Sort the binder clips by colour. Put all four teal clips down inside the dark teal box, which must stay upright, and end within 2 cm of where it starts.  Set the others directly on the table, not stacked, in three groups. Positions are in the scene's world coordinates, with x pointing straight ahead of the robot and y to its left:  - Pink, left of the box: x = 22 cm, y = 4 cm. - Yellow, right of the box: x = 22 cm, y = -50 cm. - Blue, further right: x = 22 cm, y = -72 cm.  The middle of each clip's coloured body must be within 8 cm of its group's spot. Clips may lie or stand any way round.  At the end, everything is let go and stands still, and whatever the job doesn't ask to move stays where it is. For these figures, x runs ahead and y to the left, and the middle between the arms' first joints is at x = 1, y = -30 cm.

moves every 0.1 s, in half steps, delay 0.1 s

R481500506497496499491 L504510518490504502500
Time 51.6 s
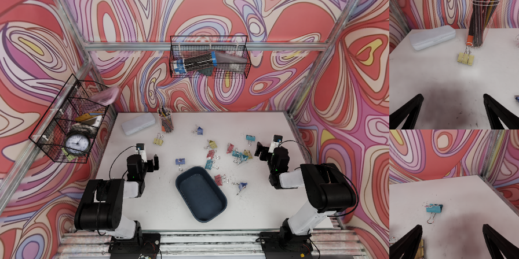C550 R595700389513531594599502486094 L437706376496546589600502504093

R461502515496492500491 L509518535482508504500
R434502525493486499486 L513518553469516505492
R421498533490482498491 L518514560459522507492
R419502534488480497486 L522512554453528508491
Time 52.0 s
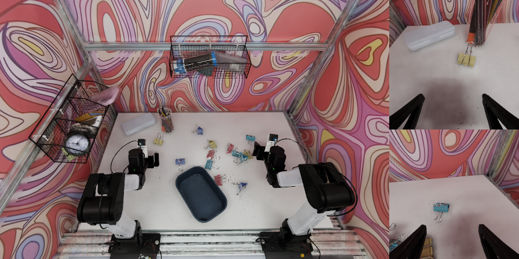C550 R588700391507533594600501492079 L438707383497553585600503501088

R420508531485478496490 L525522541446532506495
R419514529482474493486 L526532528439534505493
R414516529479470492491 L525534522436534504495
R410516529479466492486 L524528524438536503493
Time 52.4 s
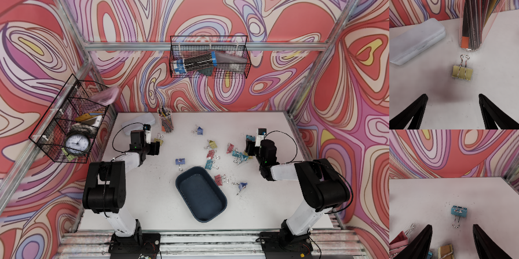C550 R576699397497538593600500503061 L440704396505569572599506488078

R407516528479462492491 L525524526440536503495
R406518524478460490495 L525536517452528500500
R405518522478458490500 L525550507462522497500
R402516521478456490500 L521556488471514498500
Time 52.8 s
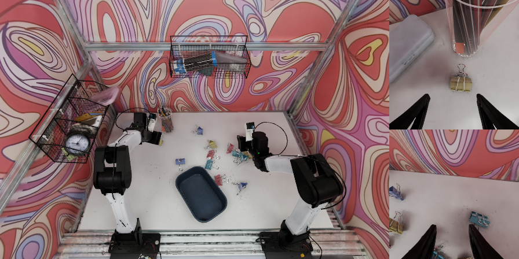C550 R561699403481546587597498522049 L443706406511584553596504473072

R404516521478456490500 L518548492481510497500
R403518519478454490500 L515524495489508496500
R403518517480454489500 L513506501497506497500
R404520514480454489500 L512498503498506496500
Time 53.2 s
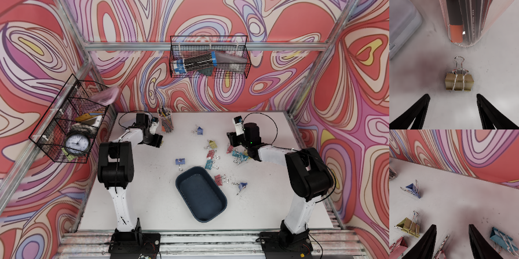C550 R549698408468552579592497539049 L443713405512588546596502471072

R403520513481454491500 L512498503498506496500
R403520513481456491500 L512498503498506496500
R405520512483456490500 L512498503498506496500
R405522512483458492500 L511502500498506496500
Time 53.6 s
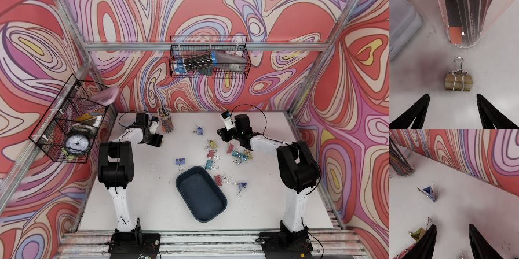C550 R534699414455558568582498557049 L444712405512588546596502471072

R406524511483460492500 L507504497
R434524499486472493500 L504504498
R442528497487476495500 L502502499
R448530497489478494500
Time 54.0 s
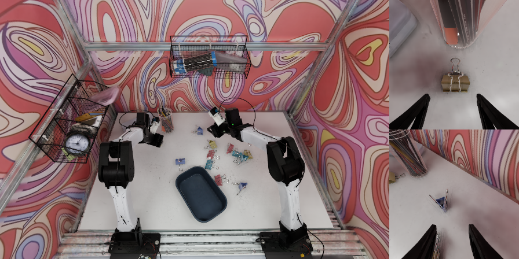C550 R522700418446563556571499570049 L445713405515588545595500468072

R445526509491478495500
R459522501492484497500
R465524496492488497500
R470524496495490498500
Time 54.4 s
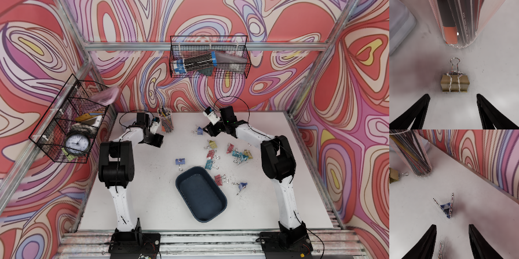C550 R516702420444564552567499574049 L445713405515588545595500468072

R469522503497490499500
R470524502496492500500
R472520501496492500500
R474518501497494499500
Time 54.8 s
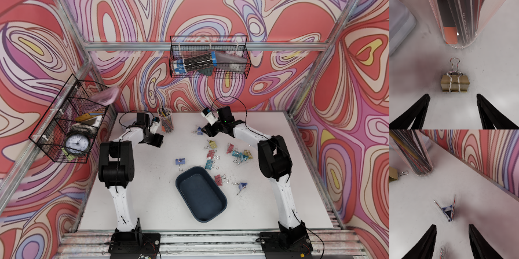C550 R514705421443565550566500575049 L445713405515588545595500468072

R474518501497494499500
R474520501497494499500
R478518501497494499500
R484514498
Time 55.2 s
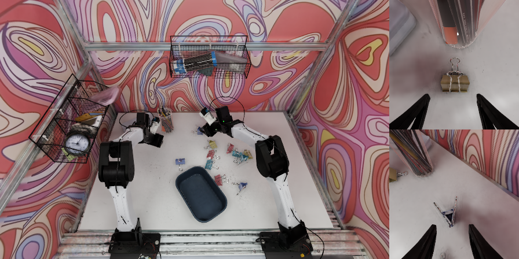C550 R512706423443565550565500576049 L445713405515588545595500468072

R487510495
R487506495
R487508495
R487508495
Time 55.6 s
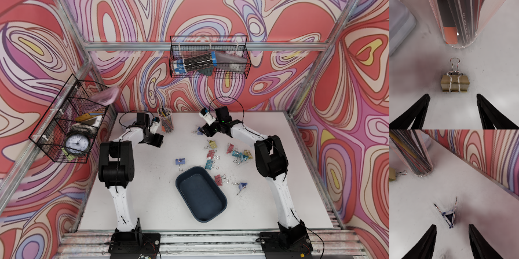C550 R511707423443566549565500576049 L445713405515588545595500468072

R489508494
R491506495
R495504498
hold
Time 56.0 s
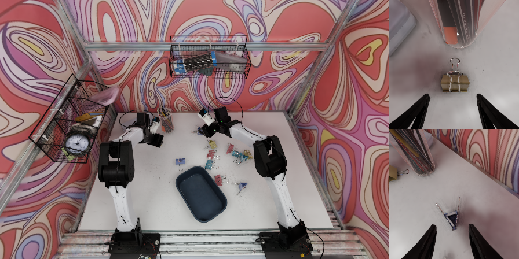C550 R510708422442566547564500577049 L445713405515588545595500468072

hold
hold
hold
R493510503 L503510507
R485516506501500502500 L508520512502502499500
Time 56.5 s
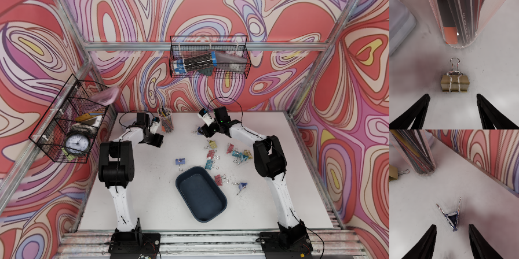C550 R510708422442566547563500577049 L445713405515588545595500468072

R482520508 L509526516
R481520511 L510532513
R482510513 L510528513
R484502514504502505500 L510522513
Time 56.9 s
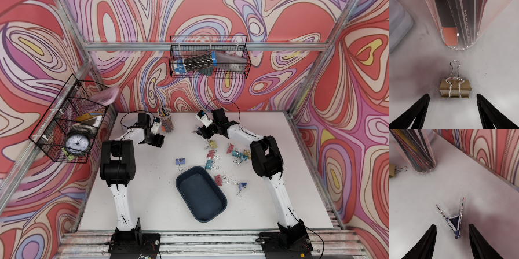C550 R507712423441567546562501578049 L446716407515588545595500468072

R487502515 L508520514
R490500513 L506516508
R489500514 L506520508
R488502512 L506522508
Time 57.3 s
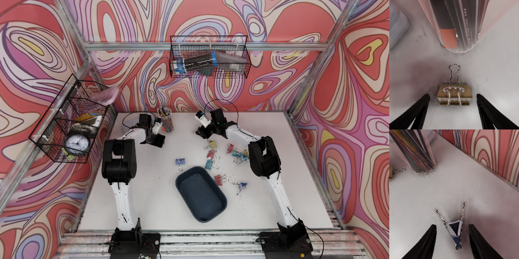C550 R506714424441566546562501578049 L446718409515587546594501467072

R490498511 L505520507
R492498508 L505516502
R496496506 L503510501
R499494507 L504508500
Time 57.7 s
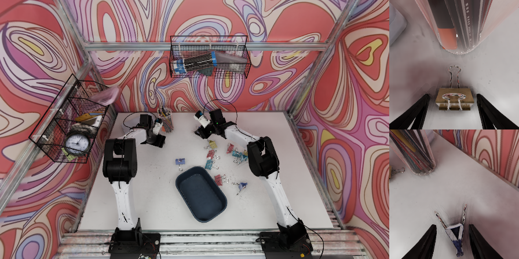C550 R505714424441566546562501579049 L447719409516587546594501467072

R499494507 L504508500
R499496507 L504508500
R499496507 L502510499
R500498504 L500508500
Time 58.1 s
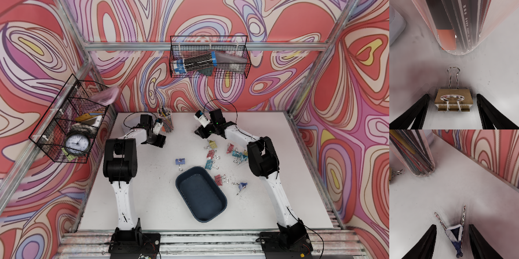C550 R504713425440565547563501578049 L447720410516587546594500467072

L500504500
hold
hold
hold
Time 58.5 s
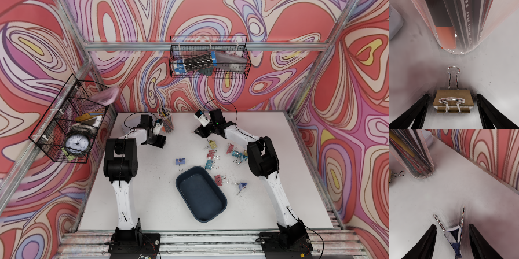C550 R504713425440565548563501578049 L447720409516588546595500467072

hold
hold
R499502498499500498460 L500500500500500500462
R499502498499500498460 L500500500500500500462
R499502498499500498480 L500500500500500500482
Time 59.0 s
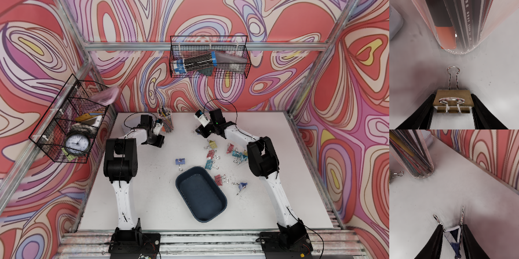C550 R504713426441564548563500577025 L447720409516588546595500467049

R501506497499500498484 L500500500500500500486
R501506497499500498484 L500502500500500500486
R501506497499498498484 L500502500500500500486
R503490497 L500486500
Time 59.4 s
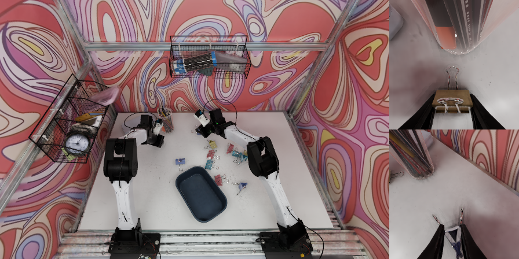C550 R504713426441564548563500577025 L447720410516588546595500467049

R503474497 L500468500
R509444491 L508440494
R517416488 L513416485
R533390476 L532398468
R549364467 L544382461
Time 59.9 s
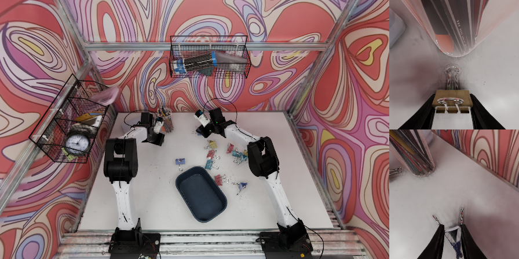C550 R505712423443568545563502577025 L449715409516588544594499467049

R540374476509500505490 L532402468
R528402490510498507490 L514436478
R519444498507498506490 L494470485
R515478495 L485484487
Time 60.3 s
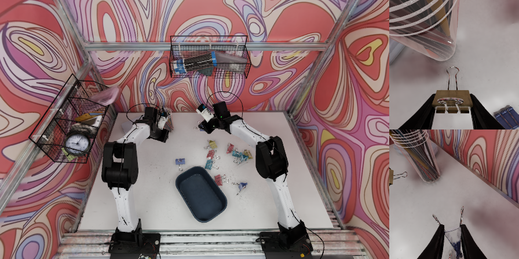C550 R508698421442566548563500577025 L456704406518587546594499465049

R513480494 L487482490
R512474497 L488482492
R511470500 L489480494
R507466501 L490480498
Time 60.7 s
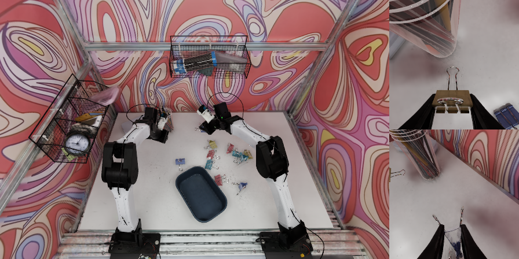C550 R510700420442567546563502578025 L455704405516588544594499466049

R503468501 L493484499
R497480499 L497494499
R496496500
R497508499 L501504497
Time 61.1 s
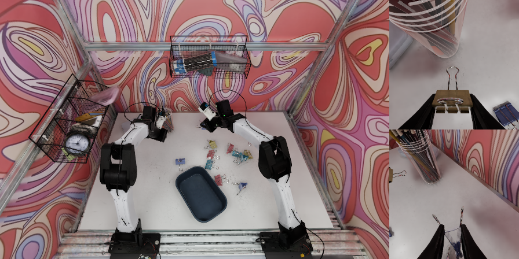C550 R510694420440564548563501578025 L454702405516587546594500467049

R497508499 L501506497
R498508501 L502504499
R498508501 L502504499
R498508501 L502504499
R501508502 L502504499
R501506502 L502504499
R501506502 L502504499
R501506502 L502504499
R517504488499502498490 L519504489500502500490
R531500477498502496490 L539504478498504501490
R551492458498502495490 L559502470498506501490
R565460458505502496490 L578490468502510499490
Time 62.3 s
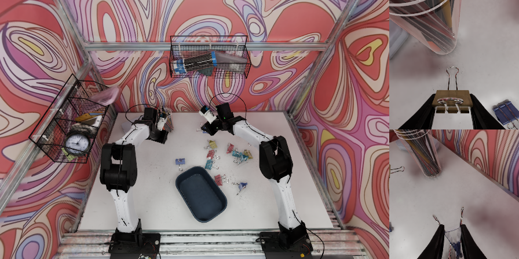C550 R513701415442569543563503578025 L458704402516589543594500466049

R572442459510502498490 L583484465504510498490
R571438462512502497490 L579484467504508498490
R566452457509500496490 L577486470502508499490
R565468454507498495490 L577488470502508499490
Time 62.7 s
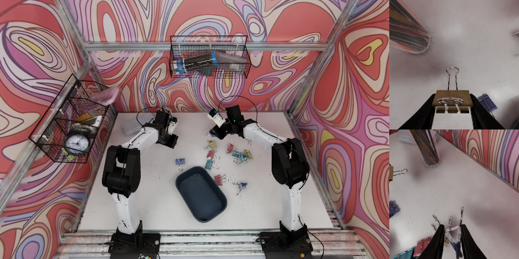C550 R524696408445570545564501577025 L470703396519589541591499459049

R568476450504498494490 L577490466500508500490
R568478450504498494490 L575490462500508500490
R567474448502498495490 L574490460500510500490
R565474445502498495490 L574492459498510501490
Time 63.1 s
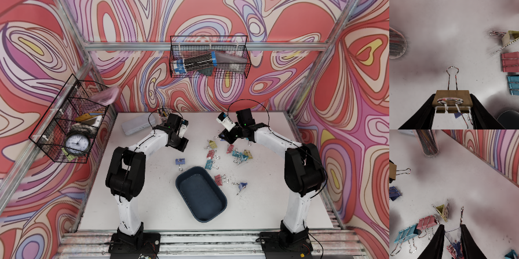C550 R536694400448572546565499576025 L484703391522589539588499453049

R566478442499496494490 L574494459497510503490
R568486437497496493490 L574494459497510503490
R568490437495496493490 L574490460497512503490
R567494433493496494490 L574488465498512501490
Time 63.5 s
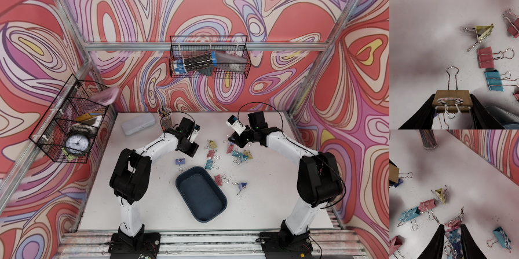C550 R549691391451574547565495575025 L498703382524591535584499445049

R566494431491496495490 L576486469498512501490
R565496430491496495490 L578492468499512503490
R563498430491494495490 L579498467497512503490
R562500429491494495490 L579508465495512504490
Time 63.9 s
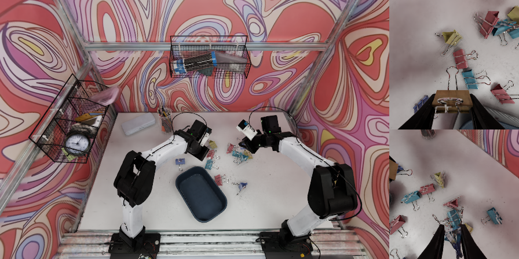C550 R560690383454576546566495575025 L511699376528590534578499438049

R562500429490492498490 L576516464492512508490
R563502424490492498490 L573518463492510508490
R561504425489492500490 L576516464494510507490
R557506422489492500490 L575514462494512507490
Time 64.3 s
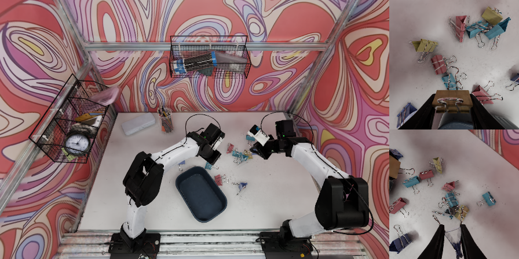C550 R571690375456578545566494575025 L523699370529591530574499432049

R555506423489490500490 L575516462494512507490
R555508421490490502490 L575516462495512509490
R553508422490490502490 L574520460495510509490
R552512420489490505490 L574522460495510509490
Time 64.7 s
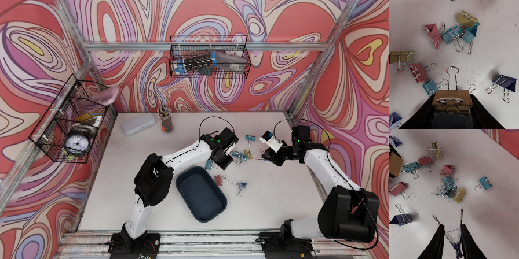C550 R583690367457579544567495574025 L536698364531591527568499426049

R548514420489488505490 L573524461495510509490
R545516419490488507490 L571526462495508509490
R543520420492488508490 L571530462498508510490
R539524421492488508490 L570534460496508511490
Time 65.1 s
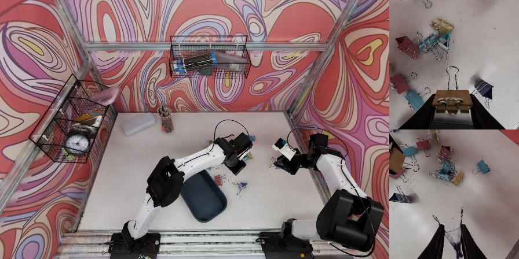C550 R597693356459581542567496574025 L551699357532592524562499421049

R535534425493488510490 L569542458496508511490
R528542431493486510490 L565550460496506511490
R508532448494486511490 L538546472498502510490
R496540460494488511490 L526554480498502510490
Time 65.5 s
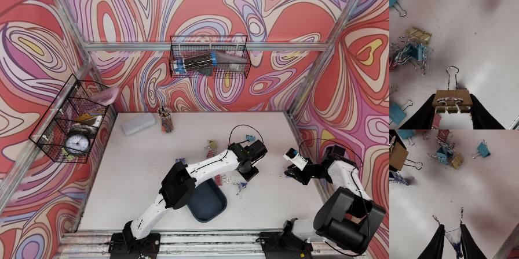C550 R607698348459581542567495574025 L563702350532592521557499418049

R489542470495490513490 L518558487497500508490
R490548472495492513490 L523560492499500507490
R492534482496496511490 L518552496
R488526488498496510490 L513546501
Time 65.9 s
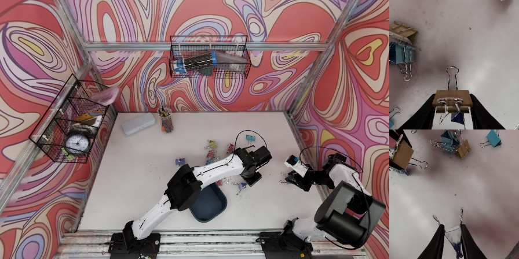C550 R608705345457581539564497577025 L565709348528594519557500418049

R487522490498496510490 L513540499
R484526489496498511490 L513540501
R484526489494500511490 L508548499
R484522489496500511490 L505550498
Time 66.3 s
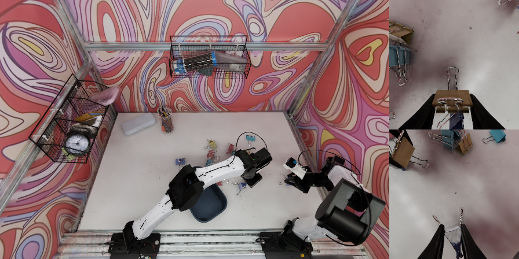C550 R608708345457581539563496578025 L566710348530593520557500418049

R485520491496500511490 L504550498
R484520489494500511490 L505550498
R484520489495500513490 L504552498
R484516488495500513490 L504548498
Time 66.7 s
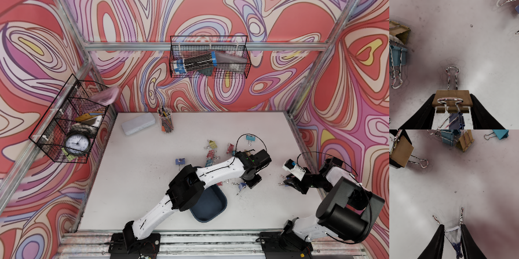C550 R608711345457581540563495578025 L566713348530593520557500418049

R484510488495500513490 L504544498
R484504488494500511490 L503540497
R482502488494500511490 L501536497
R481502487493500514490 L500536496
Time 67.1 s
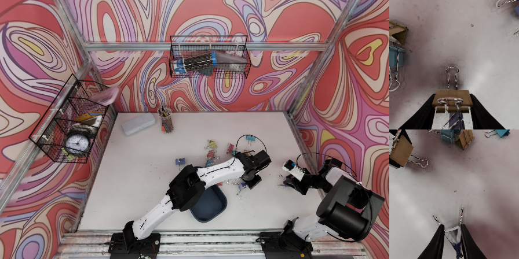C550 R608712345458581540563495578025 L567714348530593520557499418049

R481502487493500514490 L498536496
R483502486492500512490 L498532496
R485500487495500509490 L499522498
R490500491496500506490 L500508500
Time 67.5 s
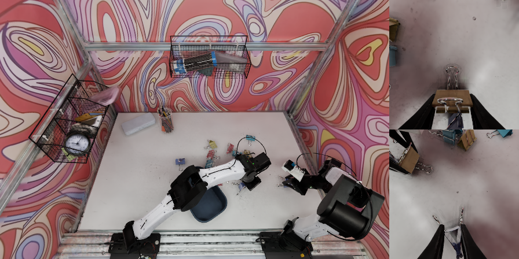C550 R607712345455580539563498578025 L567718348528594520557500418049

R493500494
hold
hold
hold
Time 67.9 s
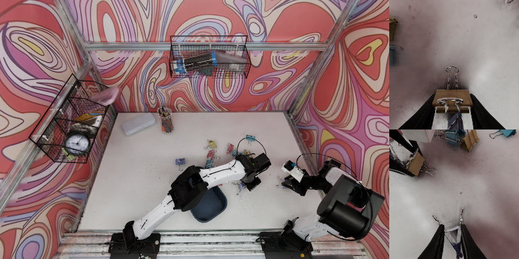C550 R606712344453580538563501578025 L567718348528594520557501418049

hold
R503500501502500499528 L500498500500500500528
R503500501502500499528 L500498500500500500528
R503500501502500499521 L500498500500500500520
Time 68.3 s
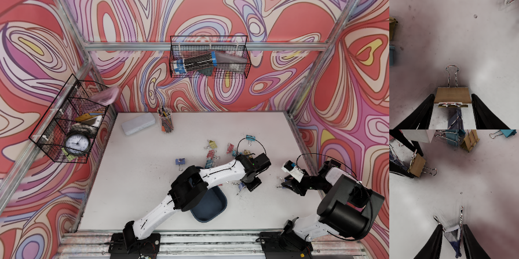C550 R606712344453580538563501578041 L567718348528594520557501418066

hold
R504480498 L497478499
R507460497 L497458497
R490438493495502498500 L487432510501502497500
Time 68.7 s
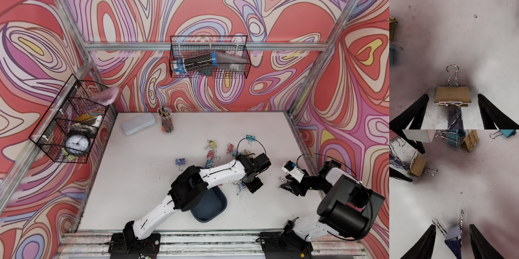C550 R606712343452579537563502578051 L566718348527594520557501418076

R476420495494502496500 L478410525
R449434490482510493500 L466412546502504490500
R427458484466516493500 L457408565504506485500
R421480480454526490500 L452416580506506480495
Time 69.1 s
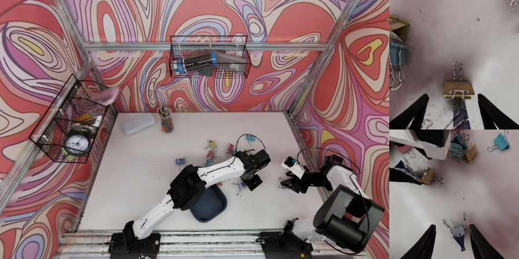C550 R600702343453581536562502578051 L564714351527594520557501418076

R428492481450536485500 L457426580507510475495
R438498484451546478500 L468440576508512473491
R443496490457552471500 L473446571510516469494
R446494498468558466500 L478444573514516468491
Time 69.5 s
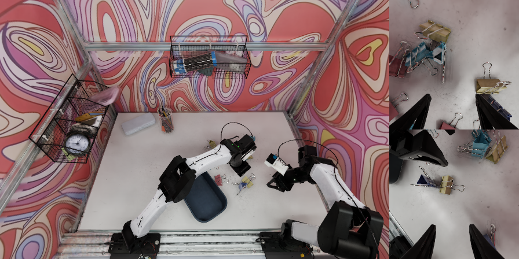C550 R582702338460590515569518570051 L553710366533592522558499418066

R447490504477562462500 L479438577518516466494
R448488510487566462500 L484432582520516467491
R446486517496566462500 L486434581522516466494
R471486524503556472500 L496436554518514472500
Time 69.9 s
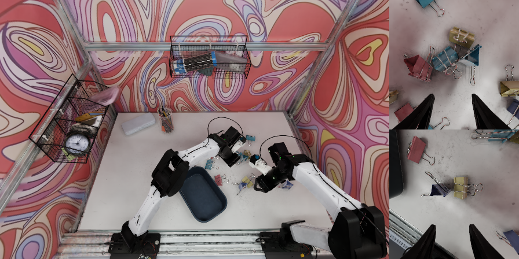C550 R569702334478597507583515554051 L546710379542587525556497417055

R475490528509550476500 L500440548515514476494
R476490530513544481500 L504440544516512477494
R465490529516534482500 L503442547514512478500
R474486529516526486500 L504446538513510481500
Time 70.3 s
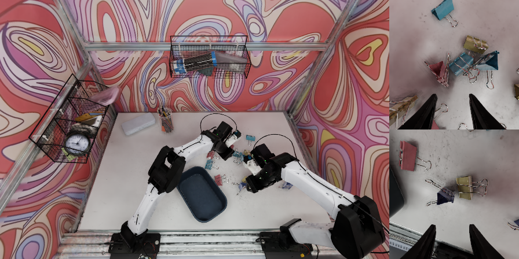C550 R563704332489599506591507540051 L544708385548583528554497416049

R481492537517524490500 L507458536511508484500
R485496540517518495500 L516468530510508487500
R482498539518514496500 L521474528508510488500
R481498537518510496500 L518486525507508490500
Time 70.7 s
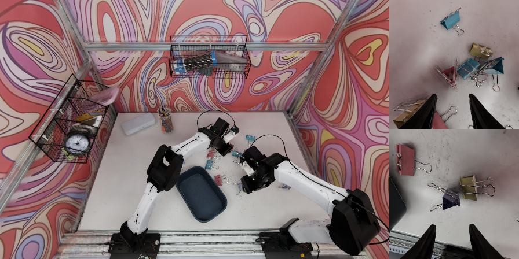C550 R561705333493600507594504534051 L543706389550581530553498415049

R484496533518508496500 L512494521503508492500
R488500532516506497500 L512494517503506492500
R494504531516506497500 L515492515503506492500
R496508530514506496500 L517492514503506492500
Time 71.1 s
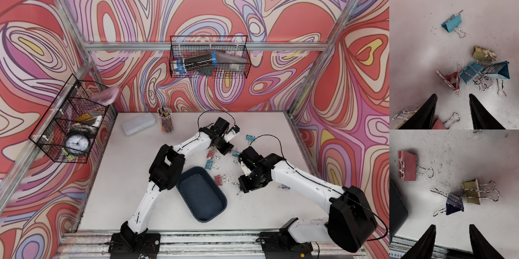C550 R559706334493599509595504532051 L544708391551581530553499415049

R499508527514504496500 L516488512505506491500
R500504524512504497500 L515486509503506492500
R501498522514504496500 L511482506503506492500
R501496522514504496500 L511482506503506492500
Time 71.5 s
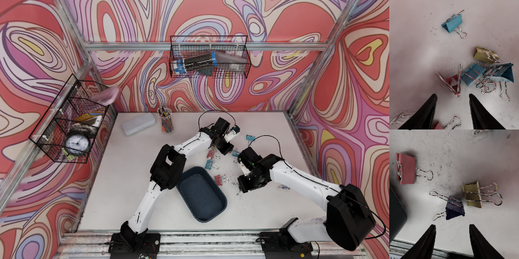C550 R559708335493599510595504532051 L545709392551581530553499415049

R501496522512504497500 L511482506503506492500
R501494522511502495500 L511482506503506492500
R500494520511502495500 L510484507503506492500
R499494513507502497500 L507488506502504495500
